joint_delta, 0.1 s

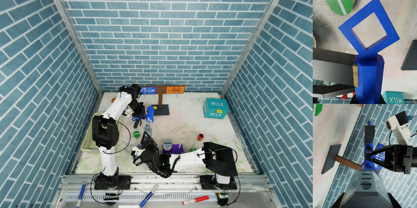R joints 81 109 59 28 66 -93, 218 109 178, 96 24 -15, 4 41 91, 50. L joints -15 113 106 -79 22 -104, 360 139 170, -4 -38 -92, 100 -4 -2, 23. Camera -128 61 883, 64 -1 -77, 0 -100 1

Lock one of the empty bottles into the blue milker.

R488502498541520493458 L500500500500500500477
